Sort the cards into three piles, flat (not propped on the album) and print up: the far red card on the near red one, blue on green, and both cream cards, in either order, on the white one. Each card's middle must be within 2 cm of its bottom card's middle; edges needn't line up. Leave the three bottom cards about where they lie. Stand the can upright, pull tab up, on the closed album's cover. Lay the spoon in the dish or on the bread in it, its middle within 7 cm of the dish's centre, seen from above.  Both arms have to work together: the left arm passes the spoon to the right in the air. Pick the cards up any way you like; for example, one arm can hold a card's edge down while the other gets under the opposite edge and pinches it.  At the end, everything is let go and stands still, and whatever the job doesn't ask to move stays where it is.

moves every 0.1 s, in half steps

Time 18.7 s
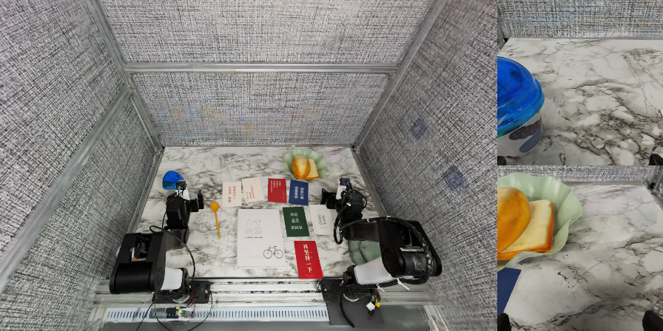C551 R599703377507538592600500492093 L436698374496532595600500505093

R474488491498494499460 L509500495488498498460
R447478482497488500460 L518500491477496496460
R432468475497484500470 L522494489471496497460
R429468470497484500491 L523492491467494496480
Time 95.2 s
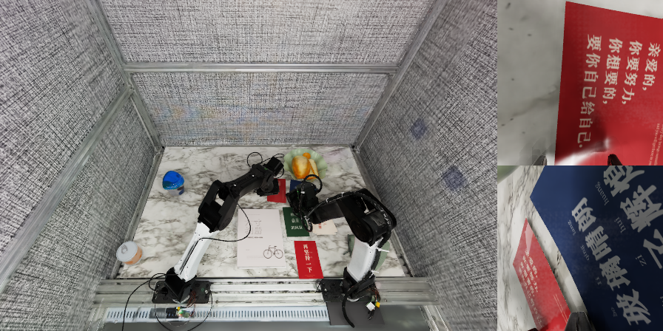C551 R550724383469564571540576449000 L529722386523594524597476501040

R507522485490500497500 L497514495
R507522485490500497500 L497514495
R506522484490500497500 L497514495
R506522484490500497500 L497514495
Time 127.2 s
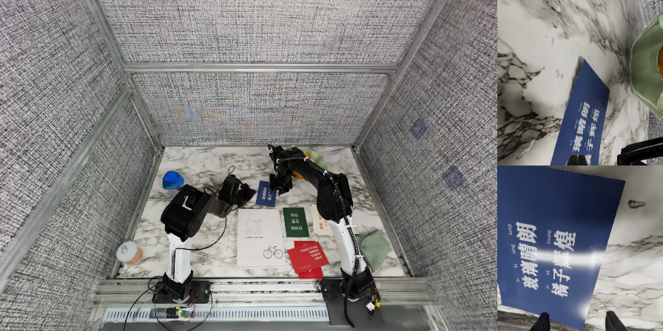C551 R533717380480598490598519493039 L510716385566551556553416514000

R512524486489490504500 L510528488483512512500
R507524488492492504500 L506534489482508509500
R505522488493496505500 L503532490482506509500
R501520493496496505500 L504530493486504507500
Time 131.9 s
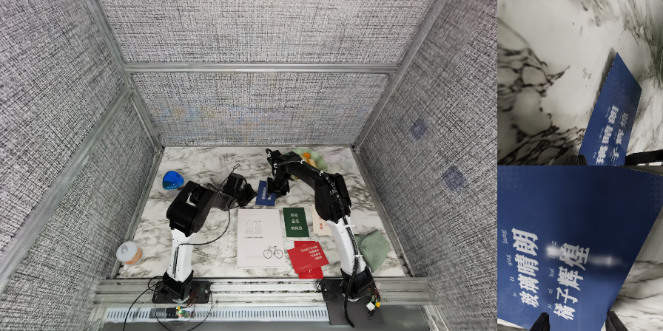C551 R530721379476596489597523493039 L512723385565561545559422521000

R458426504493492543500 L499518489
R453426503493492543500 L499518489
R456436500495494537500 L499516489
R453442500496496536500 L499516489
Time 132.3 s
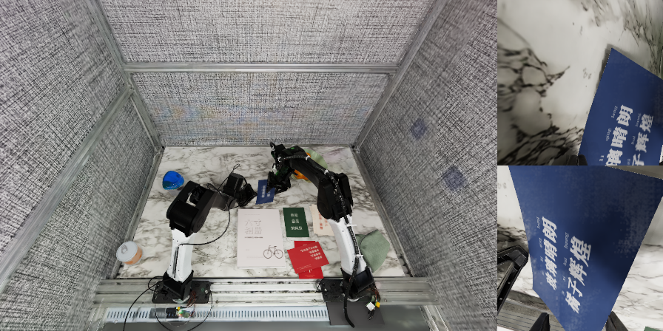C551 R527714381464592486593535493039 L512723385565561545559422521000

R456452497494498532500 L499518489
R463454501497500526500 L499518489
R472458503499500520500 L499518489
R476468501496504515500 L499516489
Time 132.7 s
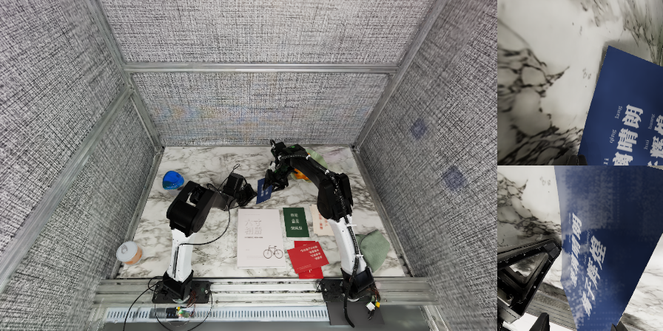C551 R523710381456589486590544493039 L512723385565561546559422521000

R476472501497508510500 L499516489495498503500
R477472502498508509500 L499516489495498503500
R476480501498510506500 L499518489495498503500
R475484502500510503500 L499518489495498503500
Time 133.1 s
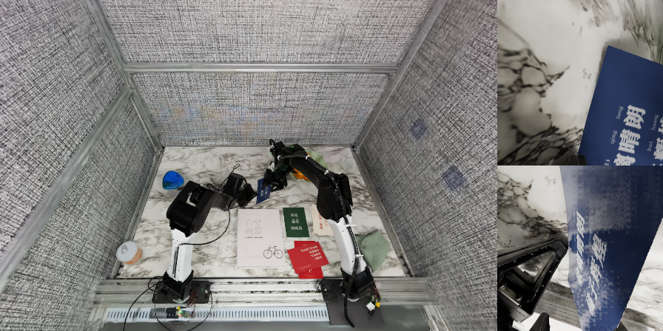C551 R522709381455588486589544489039 L512723385565561546559422521000

R476486504500510503500 L500516487495498503500
R482486506500506503500 L499516489495498503500
R489486507 L499518489495498503500
R495486509 L499516489
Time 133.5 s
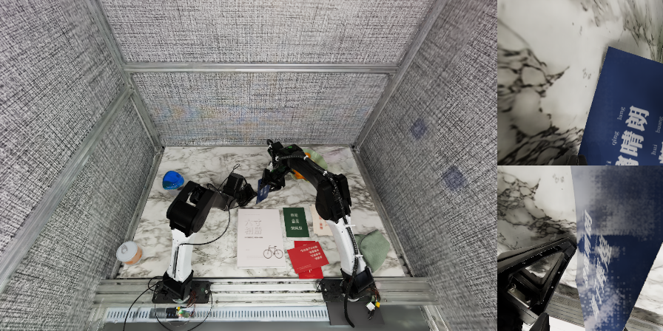C551 R520709381455588487589544485039 L512723385565561546559422521000

R496488507 L500518487495498503500
R496490505 L500518487495498503500
R496492505 L499518489495498503500
R499496502 L499518489495498503500
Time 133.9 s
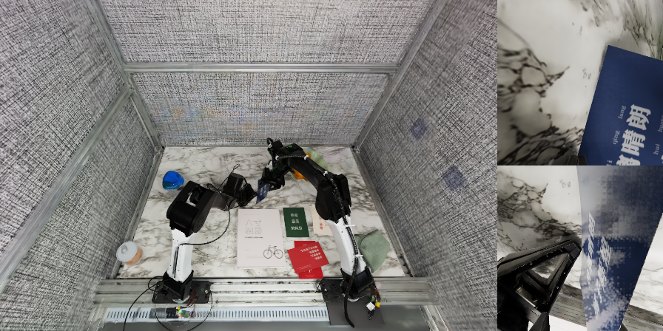C551 R519707382454588488588544486039 L512723385565561546559422521000

L499518489495498503500
L499516489495498503500
L499516489495498503500
L499518489495498503500
L500518487495498503500
L499516489495498503500
L499516489495498503500
R498498499502500501460 L499518489495498503500
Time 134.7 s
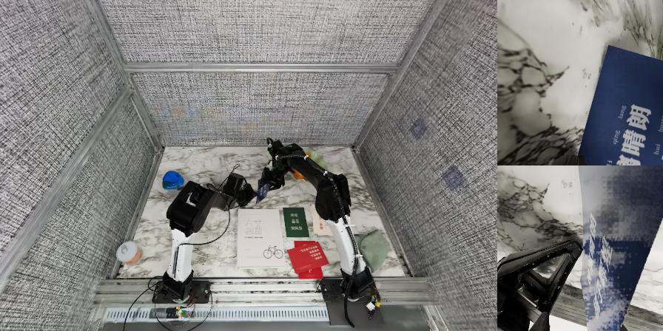C551 R519707382454588488588545485029 L512723385565561546559422521000

R500496500502500501460 L500518487495498503500
R500496500500500500481 L499518489495498503500
R497494500 L500516487495498503500
R501470498 L499496507503496500500
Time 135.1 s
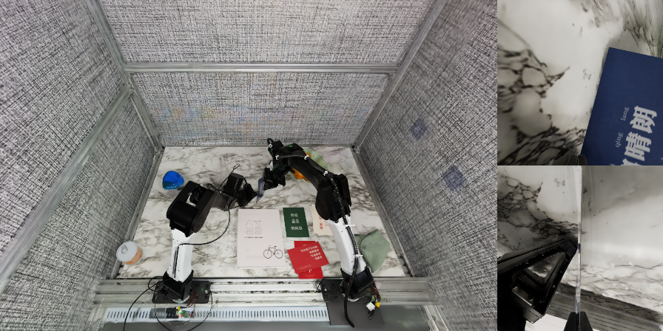C551 R520707381455588487589543484001 L512723385565561546559422521000

R506446499 L500476528508496496500
R510436498 L499454548515494494500
R515438494502496507499 L500436565522494489500
R523454485499496504499 L485414565525492492500
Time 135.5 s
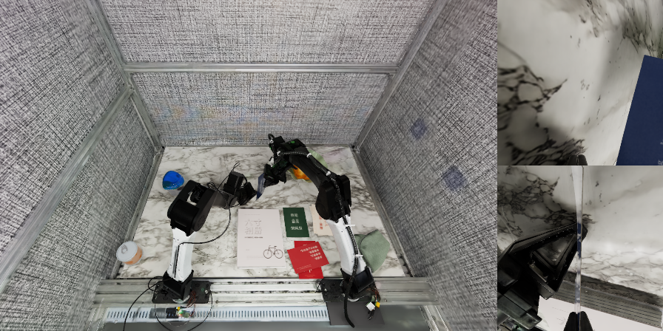C551 R520701381454588487588544485001 L511723388564562546559423522000

R528452485499494504499 L469392568528490492500
R525450489503496505499 L468384564530490492500
R525444489505494507499 L458364556531488494500
R516450490506496508499 L478366549532492493500
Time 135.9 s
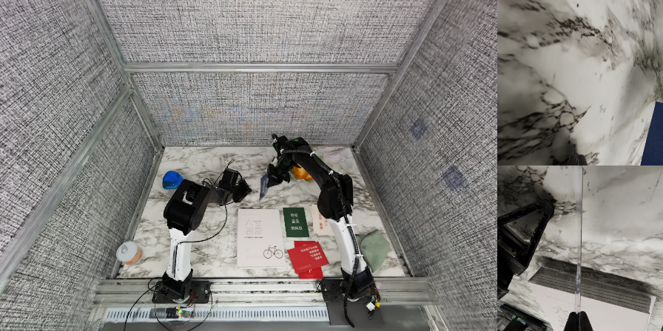C551 R524700380453587483588545484001 L504722391559565548561425527000

R521448487506494508499 L472350547535492493500
R516452490508496506499 L486362545536496491500
R523454485505494507499 L470356545534494494500
R519460487503496505499 L477366543534496494500
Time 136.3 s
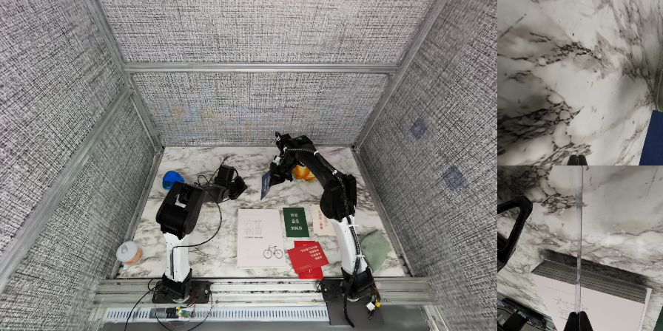C551 R525697379451586484587547486001 L499717392556566549562427528000

R524462481502494507499 L466354544535494495500
R520464483503496505499 L480362546536496494500
R525460479504494508499 L467352546538494495500
R518460484505496507499 L481362544538496492500
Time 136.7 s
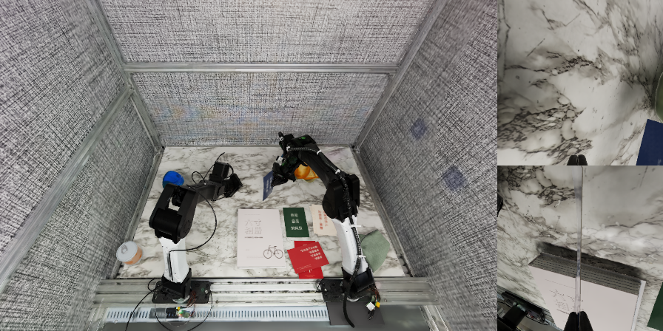C551 R528695378450585482587548487001 L493712392552568551564429530000

R525458482504494508499 L467352543536494494500
R518462484505496507499 L480362543536494494500
R516466484503496505499 L487368544536496494500
R519466480505496507499 L477360543538494495500
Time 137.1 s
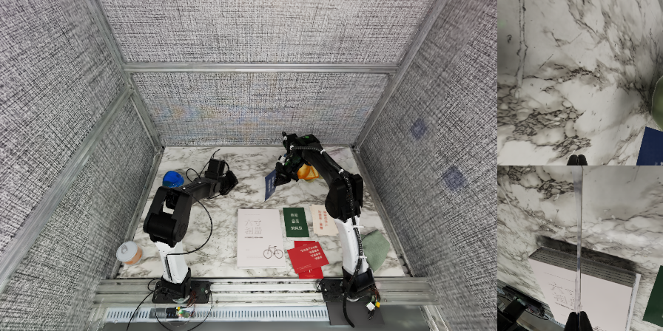C551 R530694377449584481586550487001 L488708392549570552565431531000

R526464475504494508499 L457350542535492498500
R525464479504496508499 L461352543537492497500
R516464490508496506499 L479362545539496494500
R517466483506496508499 L476364538537496497500
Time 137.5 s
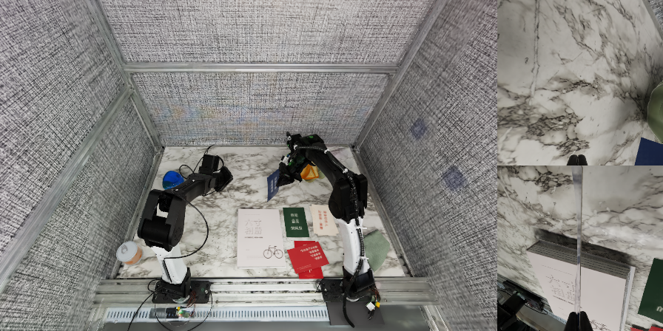C551 R533693376447582480585552488001 L482702394545570555566432533000

R514470480505494507499 L480376533534498497500
R522468477505494509499 L459358534537494499500
R518468484506496508499 L471360535539494496500
R524470478505496509499 L459352534538492501500
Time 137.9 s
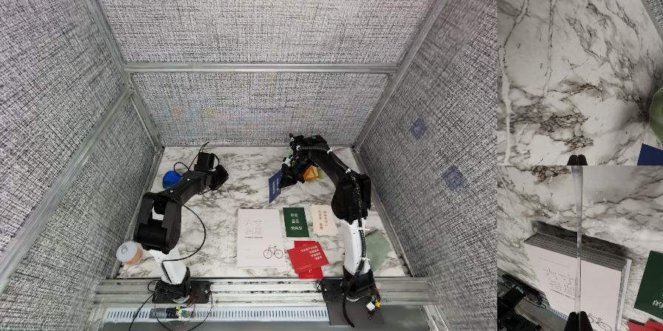C551 R536692373446581478584553489001 L477698393542572555567434535000

R526468475505496512499 L449348530537492502500
R521470478507496511499 L458360532536494501500
R514470486508496509499 L470370530537496499500
R513470485509494510499 L466374522534494503500
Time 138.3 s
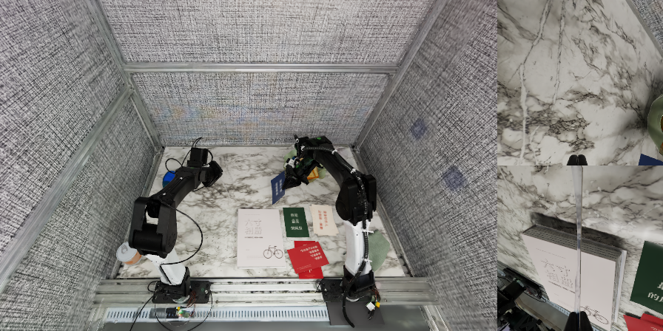C551 R538691371443579477582556489001 L470693393538573557568436537000

R519474477508494512499 L449370515533492504500
R519474480507496511499 L453366518534492503500
R524472481508496512499 L442358520537490505500
R514472486509496510499 L463372519536494504500
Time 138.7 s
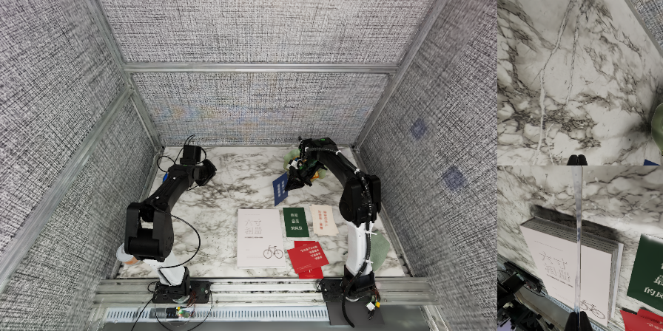C551 R541691369441577476581558489001 L463688392533575557568439541000

R518476476508496512499 L451376509533492507500
R520478473510496513499 L436374502532490508500
R526478469510494516499 L423368496532488511500
R519476480510496513499 L439374504534490510500
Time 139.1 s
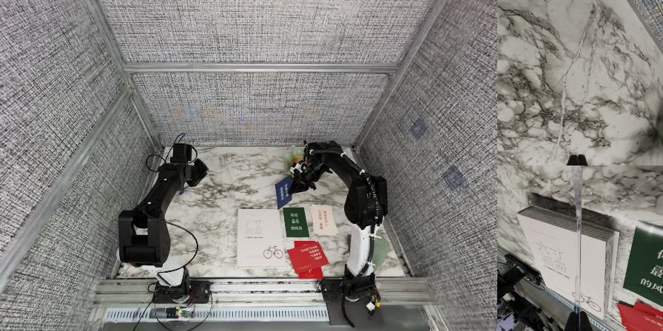C551 R545691365438575475578561490001 L453683388526578557569443545000

R518478481511496515499 L441380495532492511500
R518480476511494515499 L438390487528492513500
R524482468510494516499 L424390479528488516500
R519480477510496513499 L438392490531490513500
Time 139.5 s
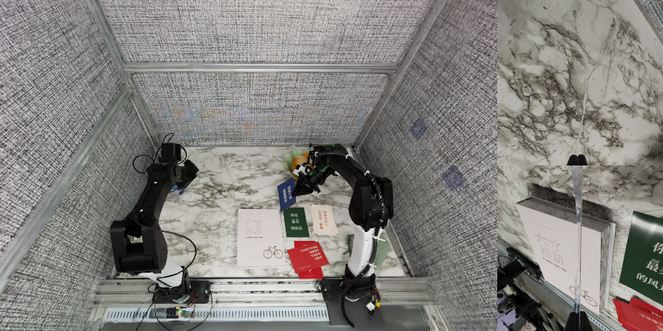C551 R548691362435572475575565491001 L443680382519581556569449550000

R516482477511496515499 L441396487530490514500
R515486473511496515499 L439402483528490516500
R518490466510496516499 L426404473526488519500
R515486476510496513499 L440404484528492516500
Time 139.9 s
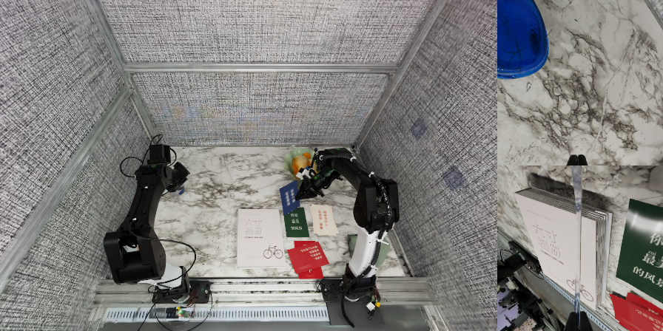C551 R551692359432569475572568491001 L435678377513583555569453555000

R514488477513498513499 L441408480527492517500
R515488473511496515499 L438414477526492519500
R518492466510498516499 L423412470526488522500
R515488476510498513499 L440412481529490519500
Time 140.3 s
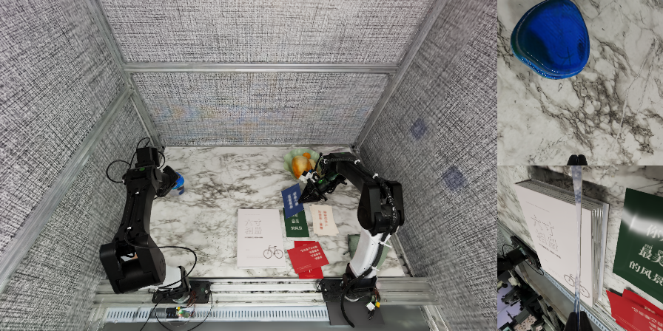C551 R554694355428565475569572492001 L425676369504585552568459561000

R512492476513498513499 L440418479526492519500
R509494474513498513499 L438424474523492522500
R513500466511498515499 L424426466522488524500
R509496476513498513499 L441424477525492523500
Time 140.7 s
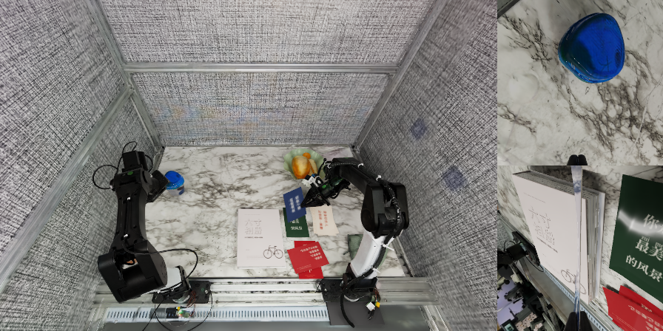C551 R556696351426562476565575493001 L416674362497587549567465566000

R508498478513498513499 L444430474522492524500
R508498475514500514499 L442440467519492524500
R510502469513500516499 L428446456518488525500
R509498476511500512499 L443446468519492524500
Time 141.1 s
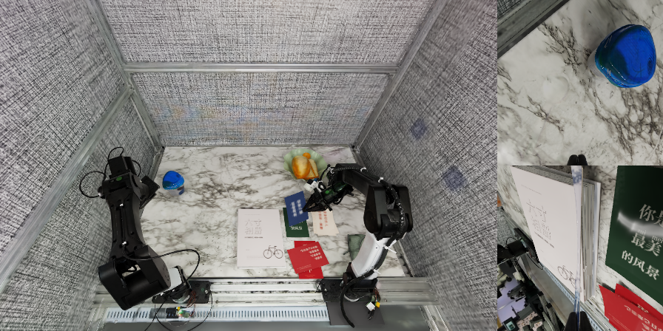C551 R558698348423559477562579494001 L407674354490588546565471571000

R506498484512500510499 L450454466518494525500
R503502484512500510499 L451462462515494526500
R504506480511500512499 L441472449512488526500
R504502483511500509499 L450464466516490524500
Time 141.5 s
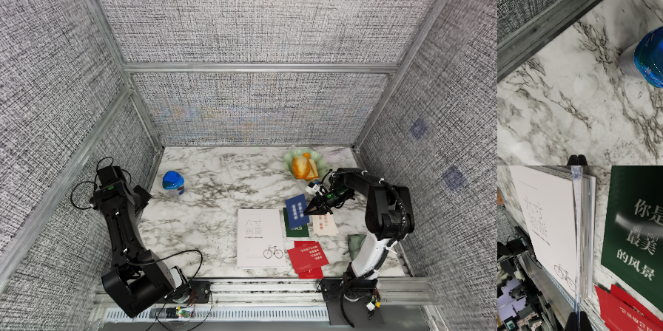C551 R559701346421557478559580495001 L402676346485590541563476574000

R503502490509500508499 L457470467515492526500
R502504491511500506499 L460478464515494526500
R501510490508500506499 L453488450513490529500
R501508490506500505499 L457474470515492528500
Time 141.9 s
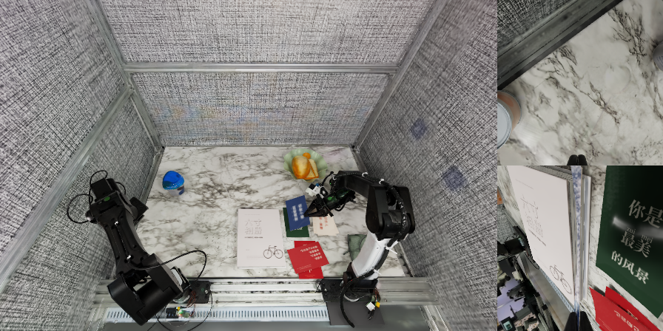C551 R560703345420556479558582498001 L398683334481592533559483579000

R501510490506500505499 L460478477515494528500
R501514490505500507499 L461486475515494528500
R502520488503502505499 L459502458513492529500
R501514490502502507499 L461486475515494528500
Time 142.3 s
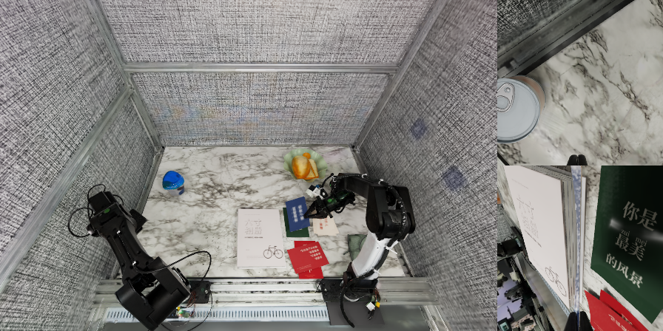C551 R560705345420556480557582499001 L397690325479594527556488582000

R499516492 L458484481516494531500
R498518493 L457490480514494533500
R499522492 L457502467511492530500
R499518492 L458492478513494531500
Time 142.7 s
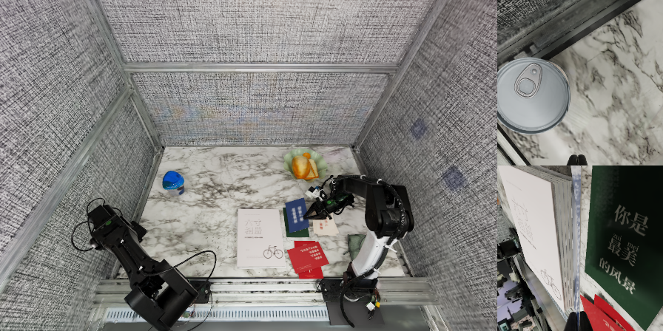C551 R560708345419555481557582499001 L397697316478595522553493584000

R499514492 L455484489514496533500
R499512492 L454480496514498533500
R498510490 L454480496514496533500
R498510490 L454478499516496531500
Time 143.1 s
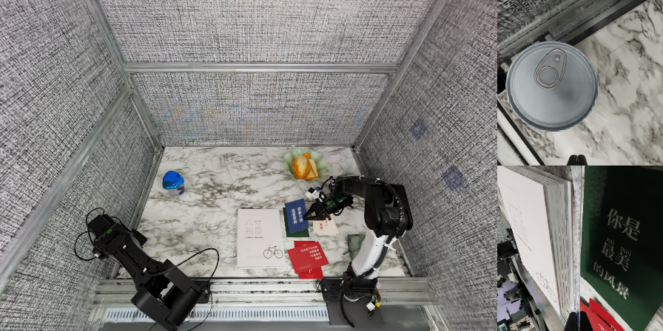C551 R560710345419556481557582500001 L396701311476595519552496585000

R498508490 L455474504516496531500
R498508490 L454468506516496531500
R499506489 L455468510516498531500
R499506489 L455468510516498531500
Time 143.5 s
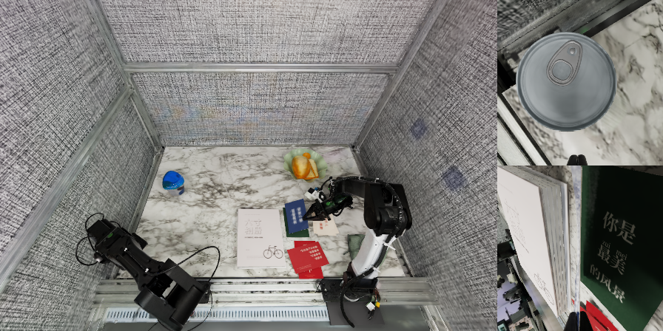C551 R560711345419556481557583500001 L396704308475595517551498586000

R499504489 L455468510516498531500
R499504489 L455468510516496531500
R497504487 L456464513517496530500
R499502486 L458462517517498530500
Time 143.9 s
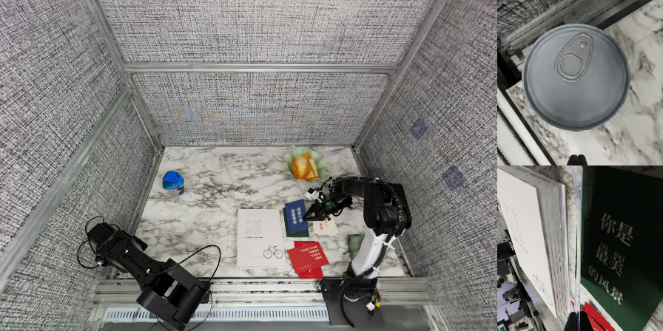C551 R560712345419556481557583500001 L395705307475595516551499586000

R499502486 L455458520517498530500
R499500489 L456458521517498530500
R499500489 L458458522517498530500
R498500490 L458458522518498528500
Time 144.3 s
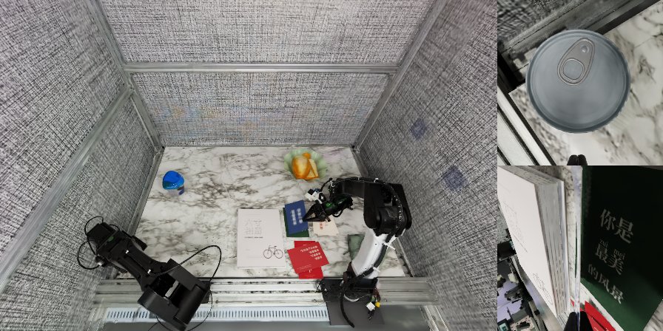C551 R560712344418555481556583500001 L394704307472594517551500586000

R498498493 L462462521515498526500
L469472516513498519500
L477482512508498512500
L484488510506498508500
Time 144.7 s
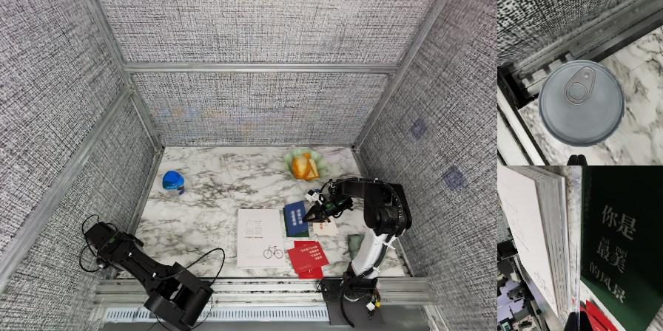C551 R560712344418554481555584499001 L391701308464591521550500587000

L492492506503500505500
L496496505
hold
hold
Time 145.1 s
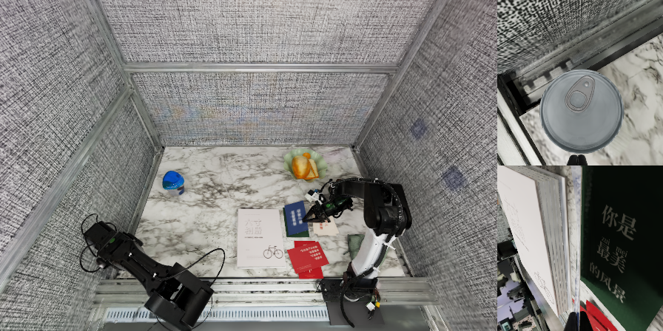C551 R560712344418554481555584499001 L390700309462590522550500587000

hold
hold
R503512500501500493539 L506504499503500505540
R504526501500500487539 L510508498507500511540
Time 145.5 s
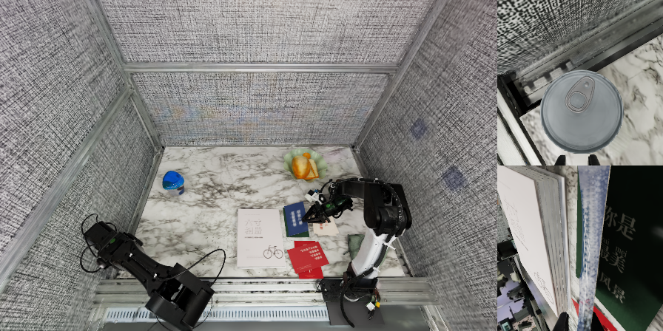C551 R560713343418554481555584499013 L390700309461589523550500587014

R517526501500500484526 L514514499508500515540
R531522503501498483500 L513516500508500515540
R544516503500498484500 L502518507507500511540
R551512501500498484500 L491520508505498509527
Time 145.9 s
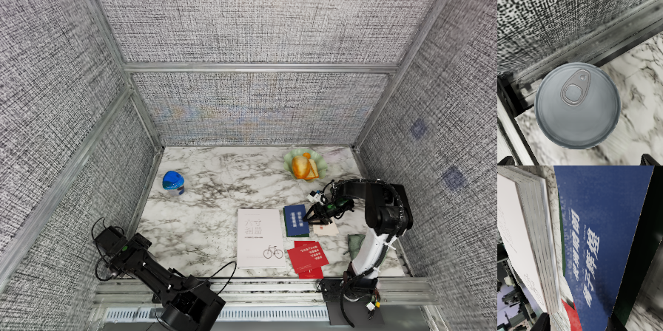C551 R562715344420557482558581499038 L392702309455585527550499586082

R551498498496496483500 L484522510505498507511
R545486496490494484500 L484522510503498505500
R538462492482494485500 L480528512
R530446489475494487500 L477534515
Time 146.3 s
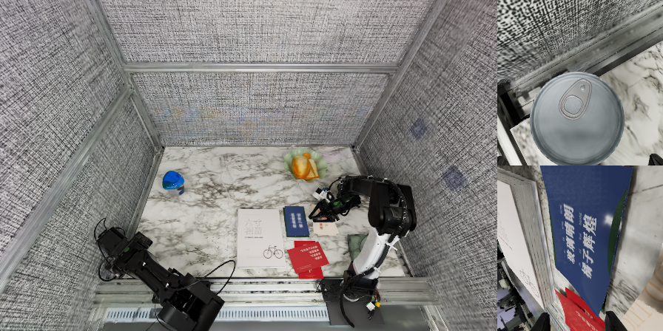C551 R570712346423562483563578497038 L390705310452583528550499587093

R520428483477496484500 L476540514
R510416475481498479500 L474538515
R506426471485500480500 L479526513
R499424473496504476500 L479522513503500505500
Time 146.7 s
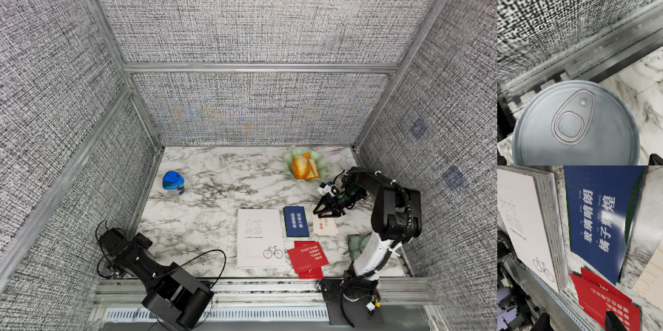C551 R571700345427566481567574494038 L387711312453584527550499587093

R492432475503504474500 L478518511503500505500
R489438478509506474500 L481524510
R493454484506506477500 L488522508
R497468487502508478500 L489518507
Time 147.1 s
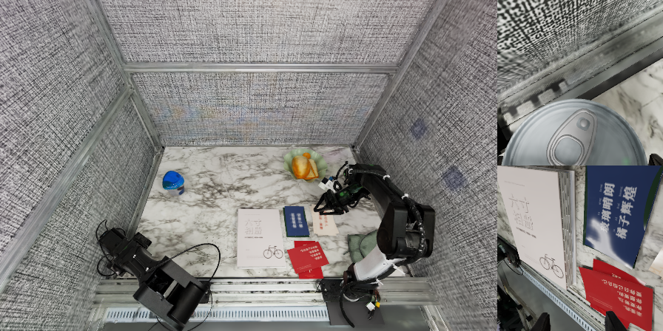C551 R569690343433573488574568499038 L385714313452583528550499587093

R499480492501508480500 L489516507
R499480494503506481500 L492518506
R500480497507506482500 L495518503
R500482500506504484500 L497516503
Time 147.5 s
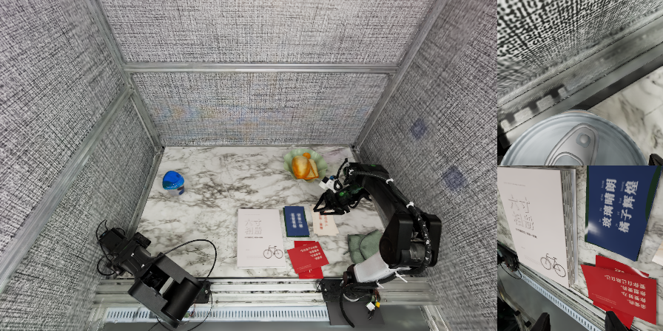C551 R568686341436577491577564498038 L383715314452583529550499587093

R502484501507504485500 L497514503
R502486504508504484500 L497516503
R502484507510504485500 L499518502
R504486508509504486500 L500516500
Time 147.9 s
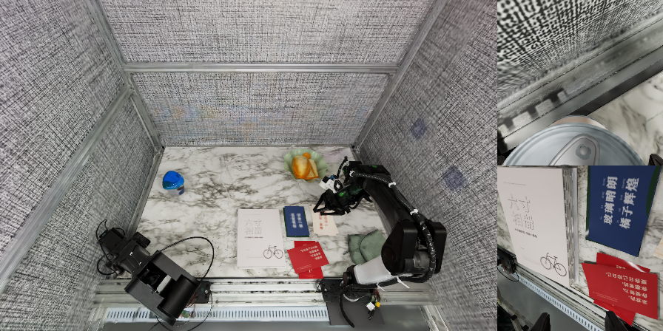C551 R567684339439579494579561498038 L382716315451583529550499587093

R505492512507504488500 L501514498
R507496514506502489500 L503512500
R504496514508502491500 L504512498
R504496514508500491500 L505512497
